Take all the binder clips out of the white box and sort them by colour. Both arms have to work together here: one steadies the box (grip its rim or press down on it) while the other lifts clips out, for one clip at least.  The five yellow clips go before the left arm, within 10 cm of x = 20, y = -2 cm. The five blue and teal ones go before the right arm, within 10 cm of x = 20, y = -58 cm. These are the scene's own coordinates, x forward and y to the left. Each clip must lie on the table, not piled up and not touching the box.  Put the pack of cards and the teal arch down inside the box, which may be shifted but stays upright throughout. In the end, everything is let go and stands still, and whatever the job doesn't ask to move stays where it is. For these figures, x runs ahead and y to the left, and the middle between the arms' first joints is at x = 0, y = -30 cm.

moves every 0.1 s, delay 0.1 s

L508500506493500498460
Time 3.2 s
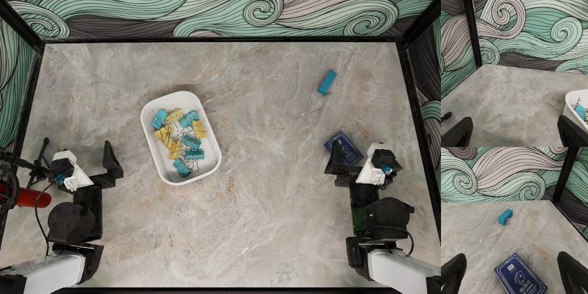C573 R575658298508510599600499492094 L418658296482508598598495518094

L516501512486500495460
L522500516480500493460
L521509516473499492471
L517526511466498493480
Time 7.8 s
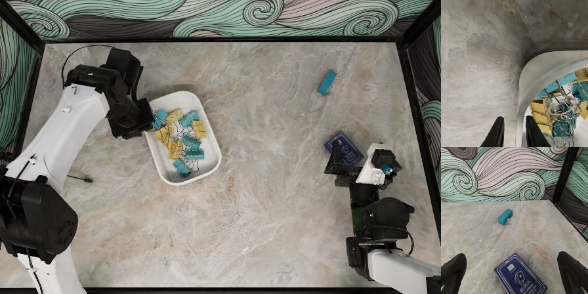C573 R575658298508510599600499492094 L446677312511599500592489538026

L503496503505500499500
L504498502504500499500
L504497502504501499500
L503494503504501499500
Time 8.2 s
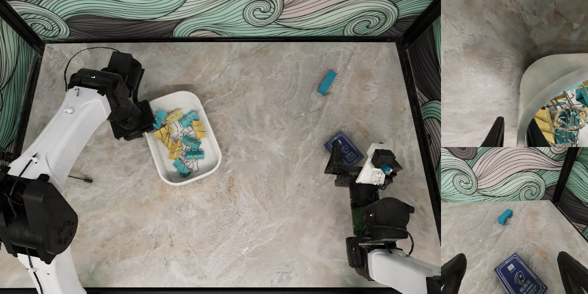C573 R575658298508510599600499492094 L446679312512599501592489539026

L503493502504501499500
L503492501503501500500
L503492500503501500500
L502492500
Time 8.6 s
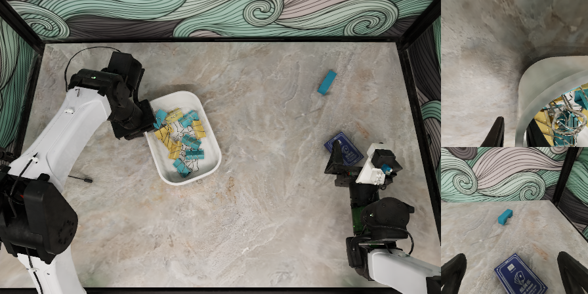C573 R575658298508510599600499492094 L446679313512599502592488539026

L501492500
L500492501
L500492502
L500494502
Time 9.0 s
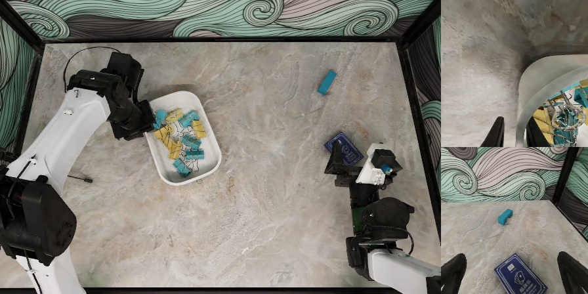C573 R575658298508510599600499492094 L446678313512599504591487538026

hold
hold
hold
hold
R486498495494498501460 L501501500500500500474
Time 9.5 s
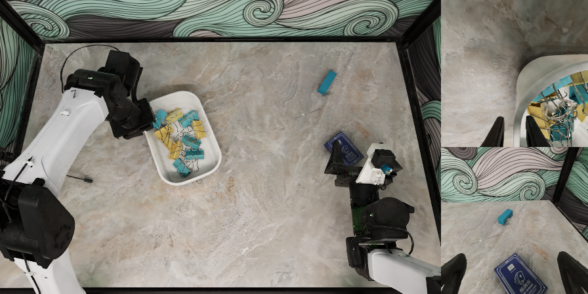C573 R575658298508510599600499492094 L446677313513599505591487538026

R472497491488497501460 L501501499500500500474
R461497487485496502475 L501501500500500500491
R460503486482498502500
R467518486478501502500
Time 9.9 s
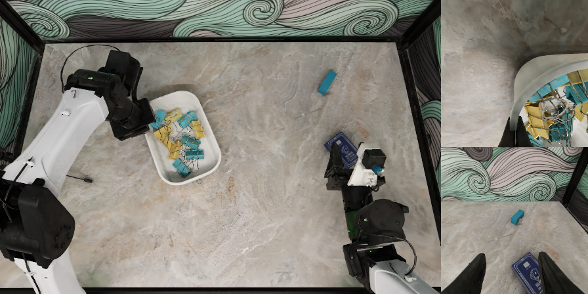C573 R562653295500516599600499500052 L446677313513599505591486538003

R470525484476502501500 L504496495
R471522484476502501500 L508491491
R475515486480503501500 L510489489
R474511485481503501500 L517489484
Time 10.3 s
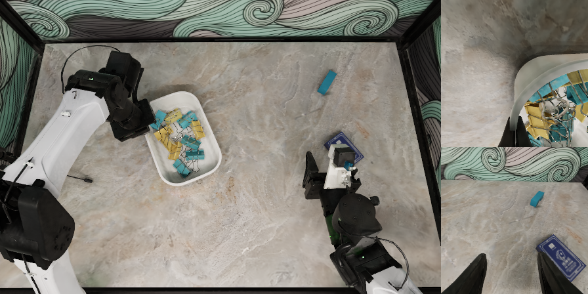C573 R549658291495536593600500505052 L447677312511599505591488539003

R472510483480502501500 L522489479
R479508486484502501500 L519490481
R478508486482502501500 L521490481
R476512485479502500500 L521491483
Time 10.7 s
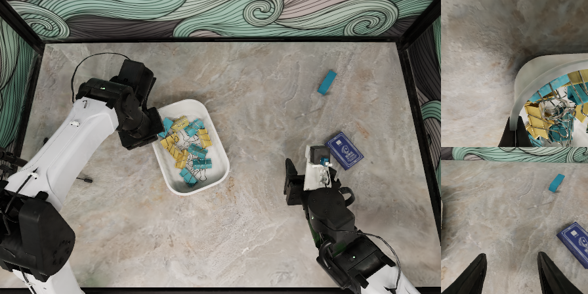C573 R539659288492550586600503507052 L453676305510599503592489537003

R469513483477500500500 L522491482
R468511482476499501500 L524491481
R472513481475499501500 L524492482
R472514480474498502500 L522492484501499497498
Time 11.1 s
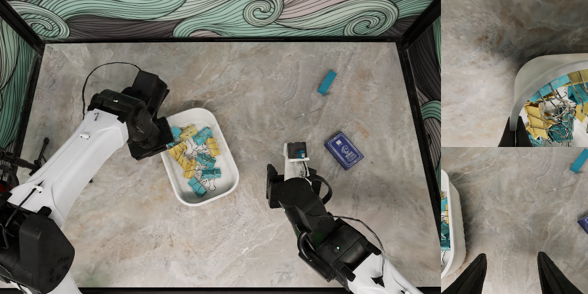C573 R527661285489567574599505510052 L459676299510599503592490537003

R473514479474497502500 L520491486502499497498
R474514478474496502500 L519491487502499497498
R475513479474496502500 L518493487502499497498
R475512479473495502500 L518495488502499497498
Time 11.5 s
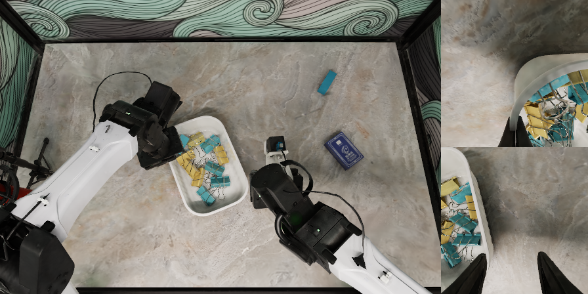C573 R518664281485581556599510512052 L464676293510599503592490537003

R476510479473495502500 L516499491502499497498
R478509478473494502500 L514503493501499498498
R480509478473494502500 L510502497
R483509478474495501500 L506501499
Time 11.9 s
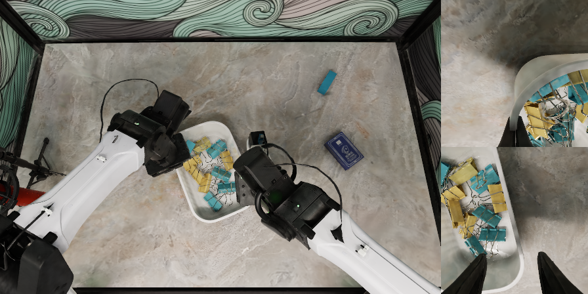C573 R510666278479591535598516515052 L468677291511599504592488538003

R489507481479497501500 L504500499
R492506482481497500500 L503500499
R494504484482497500500 L503500499
R493503487483497501500 L503500499
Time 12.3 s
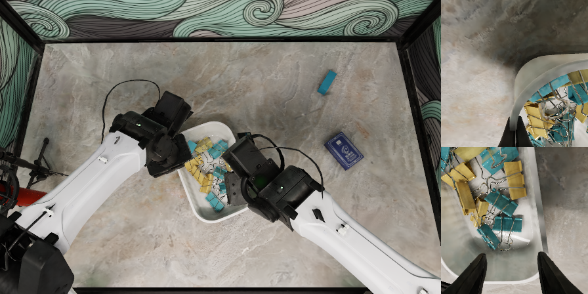C573 R505668275477596518597520517052 L468677291511599504592488538003

R496502489486498500500 L503500500
R498502488487498500500
R497501489487497500500
R495502490487497500500
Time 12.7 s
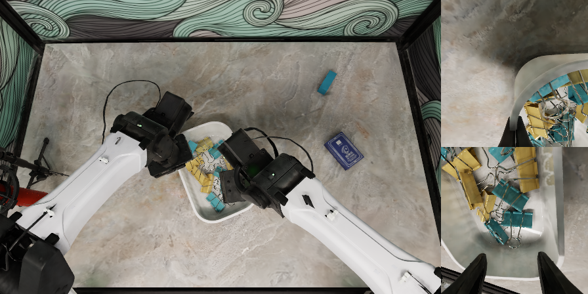C573 R503669274475597508596523515052 L469677291511599504592488538003

R496502490488497499500
R499502490491497499500
R502500491493498499500
R503500492495498499500
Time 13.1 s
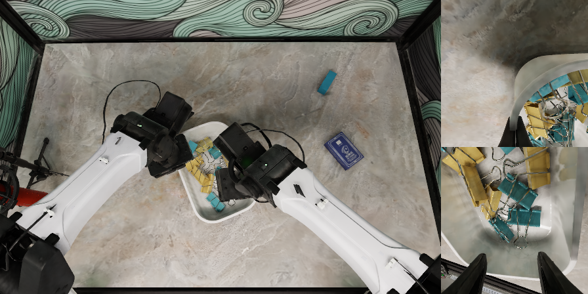C573 R501670273475597501596525515052 L469677291511599504592488538003

R503499494496499499500
R503499495497499499500
R502499496497499499500
R502500498
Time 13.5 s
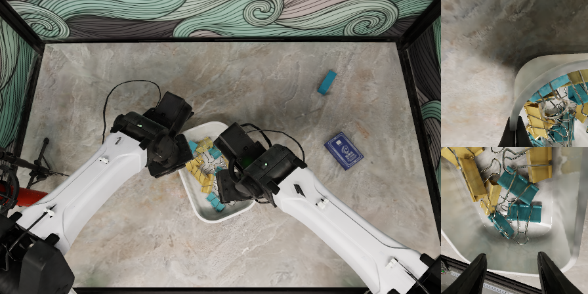C573 R501669272475597498596525515052 L469677291511599504592488538003

hold
hold
hold
hold
